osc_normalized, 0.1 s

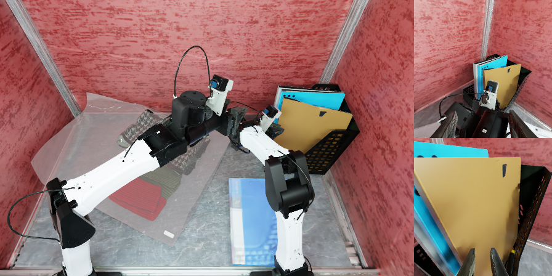R 462 -331 212, 36 -92 -15, -93 -37 5, 14. L 373 -145 406, 68 -72 -15, -71 -69 12, 61. Camera -127 -60 872, 64 -1 -77, 0 -100 1

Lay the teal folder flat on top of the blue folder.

[-0.029, -0.043, -0.025, 0.054, 0.000, -0.042, 0.58, 0.000, 0.000, 0.000, 0.000, 0.000, 0.000, -0.26]
